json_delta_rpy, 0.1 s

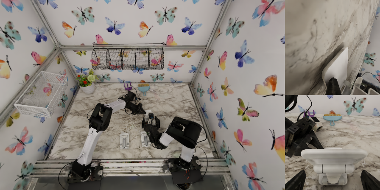R 307 -122 68, 96 0 -29, 1 -100 1, 86. L 395 -90 19, -16 -79 -59, -9 -58 81, 0. Camera -127 -23 875, 64 -6 -77, -9 -100 0

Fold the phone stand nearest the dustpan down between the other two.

{"right": {"grip": 0.93}, "left": {"position": {"x": -0.4, "y": -0.2, "z": 0.0}}}
